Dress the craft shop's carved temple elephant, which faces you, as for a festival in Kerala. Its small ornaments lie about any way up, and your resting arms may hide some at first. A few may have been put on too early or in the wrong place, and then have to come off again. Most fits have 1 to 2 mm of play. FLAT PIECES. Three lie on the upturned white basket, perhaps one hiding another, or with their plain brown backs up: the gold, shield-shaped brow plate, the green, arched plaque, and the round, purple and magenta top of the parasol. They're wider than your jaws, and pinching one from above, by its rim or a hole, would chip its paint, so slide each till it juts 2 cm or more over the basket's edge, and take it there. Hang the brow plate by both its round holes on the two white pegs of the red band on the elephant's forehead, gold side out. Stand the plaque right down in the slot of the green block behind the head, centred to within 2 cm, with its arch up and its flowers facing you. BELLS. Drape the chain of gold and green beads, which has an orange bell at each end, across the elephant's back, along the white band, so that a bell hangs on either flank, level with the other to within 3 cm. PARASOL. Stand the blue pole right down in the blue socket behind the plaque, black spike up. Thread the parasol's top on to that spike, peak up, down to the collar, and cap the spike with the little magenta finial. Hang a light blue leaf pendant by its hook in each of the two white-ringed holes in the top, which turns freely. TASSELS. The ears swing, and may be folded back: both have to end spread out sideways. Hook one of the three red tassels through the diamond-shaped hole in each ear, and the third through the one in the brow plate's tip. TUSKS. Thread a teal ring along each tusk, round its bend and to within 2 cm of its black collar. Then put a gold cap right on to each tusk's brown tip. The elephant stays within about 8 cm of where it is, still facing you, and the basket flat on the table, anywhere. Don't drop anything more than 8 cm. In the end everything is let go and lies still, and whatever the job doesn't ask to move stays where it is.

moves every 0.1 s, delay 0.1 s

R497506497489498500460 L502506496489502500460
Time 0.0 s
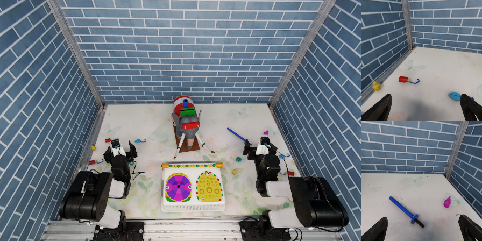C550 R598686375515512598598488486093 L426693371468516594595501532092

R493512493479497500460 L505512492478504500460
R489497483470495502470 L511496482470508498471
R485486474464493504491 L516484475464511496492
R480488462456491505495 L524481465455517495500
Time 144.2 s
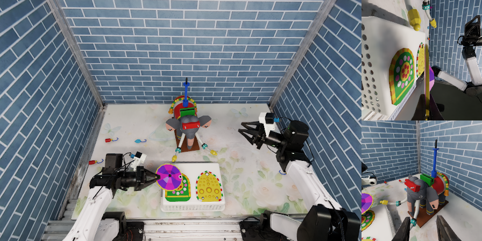C550 R563645365414507551551500586034 L481677324593531518531405502004

L509463548496489524497
L509460554499485524497
L508456552502481521497
L507449552505478518497
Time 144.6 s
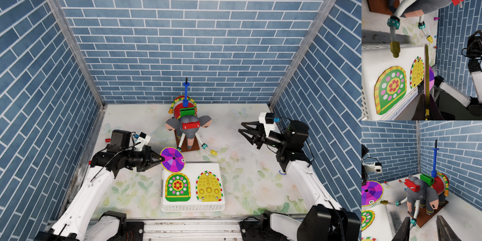C550 R563645365414507551551500586034 L487661340584549525550413503004

L506448553506475513497
L505448554507473510497
L505444557510470506497
L506439560512468502497
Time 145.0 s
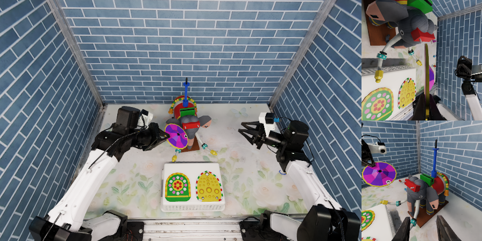C550 R563645365414507551551500586034 L491641355572552545557418505004

L506435561514466497497
L506431564516464493497
L505429566519461486497
L504426568521459480497
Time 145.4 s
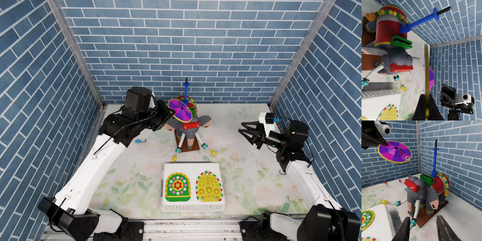C550 R563645365414507551551500586034 L497622371558542569552415509004

L504430569523456471497
L505432570525455465497
L506450565524457461497
L507464560523460459497
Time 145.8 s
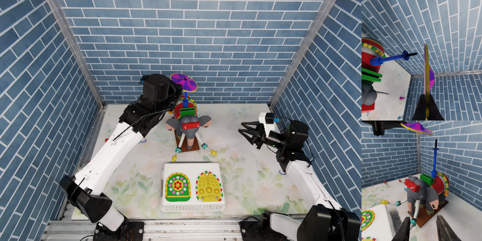C550 R563645365414507551551500586034 L503609392535516592527404507004

L506488547518468466497
L506504537514475473497
L502510520510485482497
L499515508507491490497
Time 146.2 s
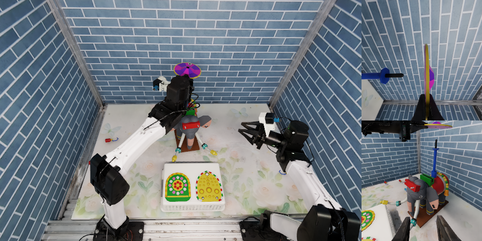C550 R563645365414507551551500586034 L508613405514501599503400500004

L499516502503495495497
L500513500502497497497
L499502498503497497497
L499497498503497497497
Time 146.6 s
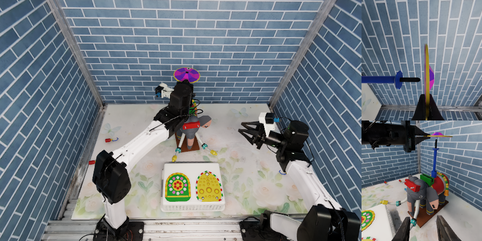C550 R563645365414507551551500586034 L508621406512501599502400501004

L499493497503497497497
L499491497503497497497
L499492497503497497497
L499492497503497497497
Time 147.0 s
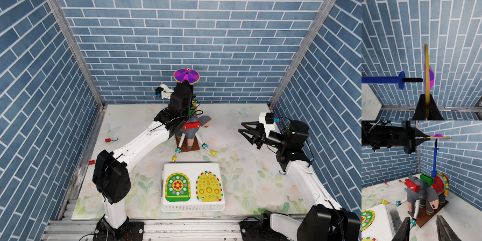C550 R563645365414507551551500586034 L508621406511501599502400501004

L499493498503498498497
L499495499
L499498500
L499500500
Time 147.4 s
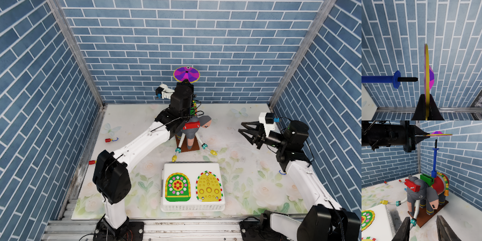C550 R563645365414507551551500586034 L508619406510498600499400498004

hold
hold
hold
hold
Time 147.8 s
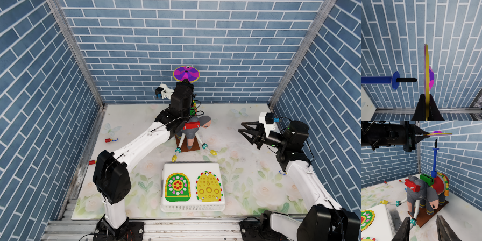C550 R563645365414507551551500586034 L508619406509498600499400498004

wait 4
L500501500500501499497
L498502500501502499497
L498504499
L499503498501501499497
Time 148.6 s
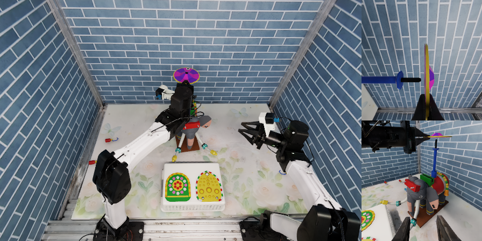C550 R563645365414507551551500586034 L508622406510499599500400499004

L498497497
L498497498
L498497499
L499497499
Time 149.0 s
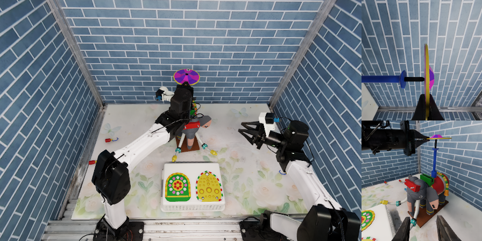C550 R563645365414507551551500586034 L508622406510498599499400498004

L499496499
L499497499
L498496499
L499497499
L499498499
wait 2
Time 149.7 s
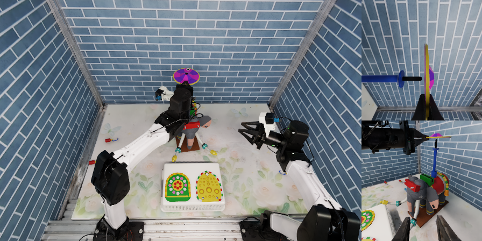C550 R563645365414507551551500586034 L508621405510497599499400498004

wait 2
L499502500
L498502499500498502497
L498502499
L499501499
L500501499
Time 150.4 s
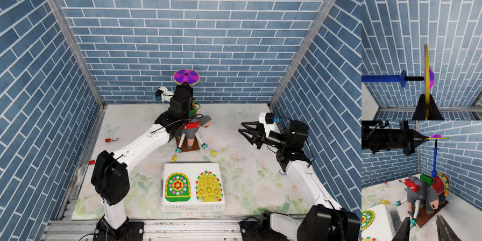C550 R563645365414507551551500586034 L508622405511498599500400498004

L500502499501499500497
L500503499
L500504499
L500504499
